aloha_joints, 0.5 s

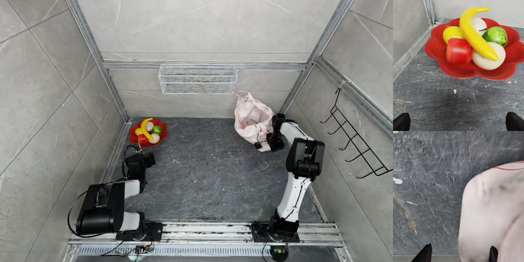R joints -10 123 98 -55 9 -112, 442 -412 70, 13 -18 -97, 98 19 9, 57. L joints 4 80 16 38 -11 -4, 356 361 102, 87 25 -43, 27 -96 0, 93. Camera -116 54 872, 65 0 -76, 0 -100 1
[0.071, 1.394, 0.283, 0.662, -0.185, -0.076, 1.00, -0.175, 2.141, 1.703, -0.960, 0.155, -1.955, 0.61]

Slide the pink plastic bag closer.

[0.071, 1.394, 0.283, 0.662, -0.185, -0.076, 1.00, -0.189, 2.183, 1.660, -0.867, 0.150, -1.956, 0.60]
